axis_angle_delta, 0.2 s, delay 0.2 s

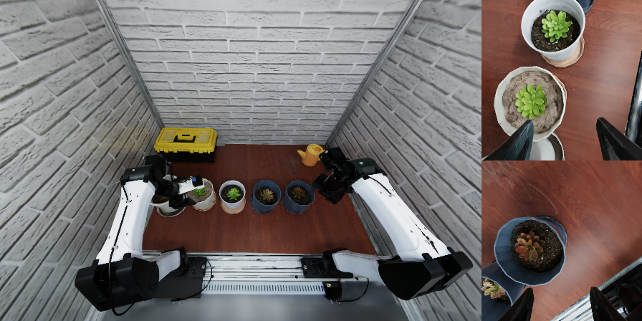R 243 -279 224, 19 -9 -98, -70 -71 -7, 59. L 230 263 220, 21 -48 -85, -96 -26 -9, 59. Camera -52 65 802, 63 -1 -78, 0 -100 1

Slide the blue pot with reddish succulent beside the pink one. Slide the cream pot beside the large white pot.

right position: -0.2 -0.1 0.0; rotation: -0.38 0.21 -0.90 0.8; gripper: 6.0
left position: 0.2 0.1 0.2; rotation: -0.58 0.14 -0.80 0.3; gripper: 6.0
